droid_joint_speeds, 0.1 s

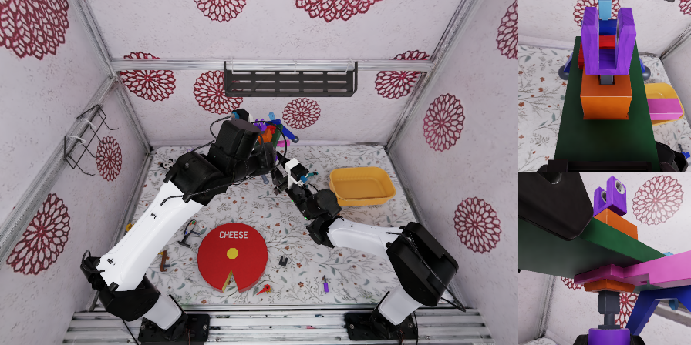R joints 41 95 51 69 3 -12, 361 12 352, 70 58 42, 55 -81 19, 24. L joints -44 89 114 -59 -13 -35, 320 50 412, 75 -40 -53, -21 -90 38, 60. Camera -129 61 885, 64 -1 -77, -1 -100 0

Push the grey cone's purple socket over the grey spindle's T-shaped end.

[0.07, 0.03, 0.01, 0.06, 0.18, -0.14, 0.86, 0.00, 0.00, 0.00, 0.00, 0.00, 0.00, 0.45]
